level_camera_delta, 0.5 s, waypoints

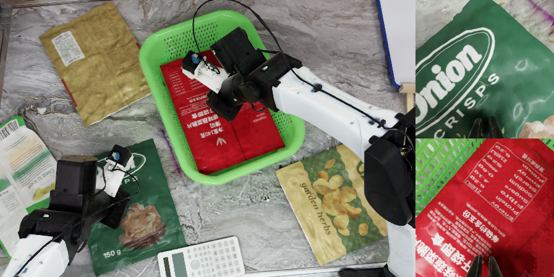R 4 768 368, -42 88 23, 49 1 87, 5. L -197 803 168, 20 89 41, 90 0 -44, 5. Camera 835, -1 94 34, 100 1 0

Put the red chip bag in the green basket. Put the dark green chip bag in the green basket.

R494538508502500502495 L500390510500500502495
